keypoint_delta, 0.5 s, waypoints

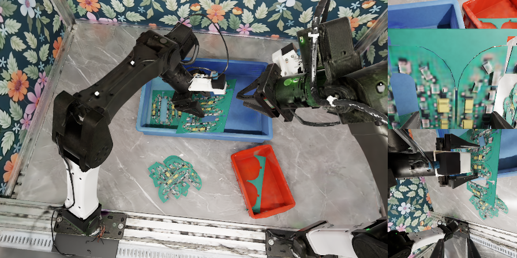R 117 478 270, -61 73 29, 68 68 -28, 18. L 38 664 354, 58 78 -23, -27 -8 -96, 68. Camera 824, 2 92 38, 100 -2 0

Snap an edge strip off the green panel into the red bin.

R500500500497497501503503499 L505474484521480498535464484
